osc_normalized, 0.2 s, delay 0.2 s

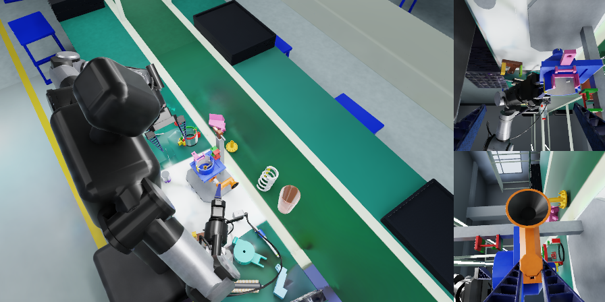R 291 -82 121, 66 75 -2, -3 0 -100, 22. L 213 138 232, 0 -68 -73, 100 2 -2, 103. Camera 26 -536 1228, 29 45 -84, 83 -55 0

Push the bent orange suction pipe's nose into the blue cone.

[-0.002, 0.017, 0.000, 0.000, 0.000, 0.000, 0.85, 0.000, 0.000, 0.000, 0.000, 0.000, 0.000, -1.00]
